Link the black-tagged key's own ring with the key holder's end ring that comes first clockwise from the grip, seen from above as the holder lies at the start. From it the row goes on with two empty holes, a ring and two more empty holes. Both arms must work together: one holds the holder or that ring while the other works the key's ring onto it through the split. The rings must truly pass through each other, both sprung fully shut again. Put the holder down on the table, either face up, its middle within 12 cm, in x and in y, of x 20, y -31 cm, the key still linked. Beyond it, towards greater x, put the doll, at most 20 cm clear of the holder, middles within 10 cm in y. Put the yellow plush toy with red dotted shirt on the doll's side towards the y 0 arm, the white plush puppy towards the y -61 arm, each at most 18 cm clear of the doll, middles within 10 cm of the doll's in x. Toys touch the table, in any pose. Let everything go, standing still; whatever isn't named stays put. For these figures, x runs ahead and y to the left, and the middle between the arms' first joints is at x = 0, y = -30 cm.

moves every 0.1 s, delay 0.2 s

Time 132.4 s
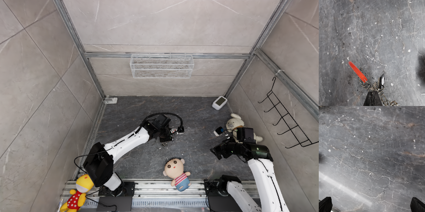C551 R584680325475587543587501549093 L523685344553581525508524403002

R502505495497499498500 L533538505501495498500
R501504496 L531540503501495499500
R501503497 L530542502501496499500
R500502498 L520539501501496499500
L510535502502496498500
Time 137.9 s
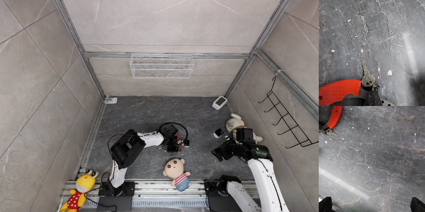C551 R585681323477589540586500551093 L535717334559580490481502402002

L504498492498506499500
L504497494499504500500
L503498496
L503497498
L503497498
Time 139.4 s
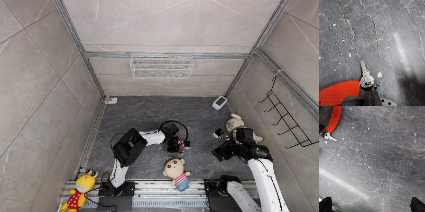C551 R585681323477589540586500551093 L535717332557580483475497403002

L502498503
L502498503
L502498503
L501498503
L501498503
L502498503
L501498502
L501498502
L501498502
L501498502
R494501498498500500500 L501498502501500499520
R488501495495500501500 L501498502501500499520
R484502492494501501500 L495490503501500499513
R484502490492502500500 L489481504
R486502489492503499500 L482474505500499499500
R488502487492504498500 L477466506500498499500
R489501487492505498500 L459460510500487502540
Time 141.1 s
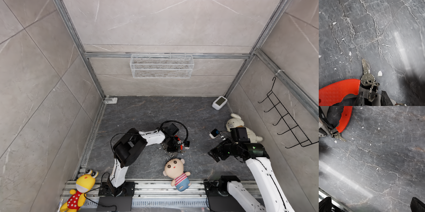C551 R578683321473590533584506554093 L533716333556581484476497403021

R490500486493505497500 L442460510498477505540
R490499486493505497500 L427466507496466509540
R491499486494505496500 L421473504494459511533
R492498486495506496500 L423478499494456510524
R492498487495506495500 L424481495493454509508
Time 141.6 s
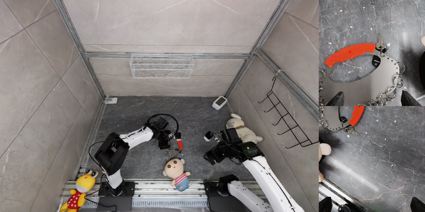C551 R571684315473593524583510554093 L511700339554584505509499400088

R493497487496506495500 L425482491494452507500
R493497487497506495500 L427482489495451506500
R494497487498506495500 L428484487495451505500
R494497487498506495500 L428487487495450503500
R494498488499507495500 L427492488494450502500
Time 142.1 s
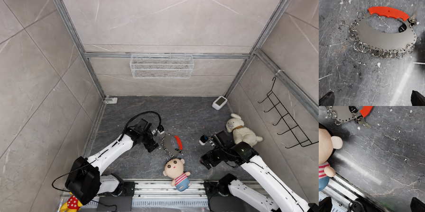C551 R565685310476595518583511554093 L487690339541586529557500418092

R494498489499507495500 L427496487493450501500
R494498489500507495500 L428498487492451500500
R495498490501507494500 L429500486492451499500
R494498490502506494500 L429503484492452498500
R494498491503507495500 L431504483492453497500
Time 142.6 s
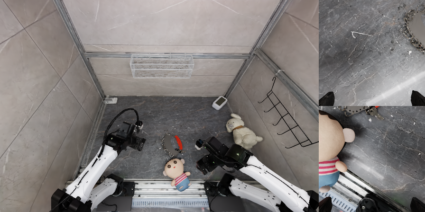C551 R559687302480597514584509554093 L458684337516588546596497472092

R493498492504507496500 L432505480492453496500
R493498493505507496500 L435506478492454495500
R492499494505507496500 L438505473493455494500
R491499495506506497500 L442503470494456494500
R490498496506506498500 L447500465495457493500
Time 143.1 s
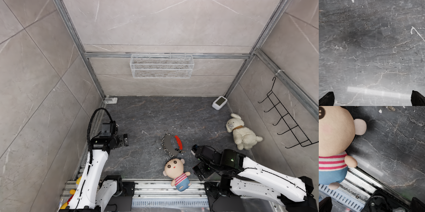C551 R555688297485598514584505554093 L433685333495591541595492529092

R488498497507506499500 L452499463496457493500
R487498497507506500500 L457497460498457493500
R486498497508505500500 L462497458499458493500
R486498496508505501500 L468498454500458492500
R485498496508505501500 L472497452500458492500
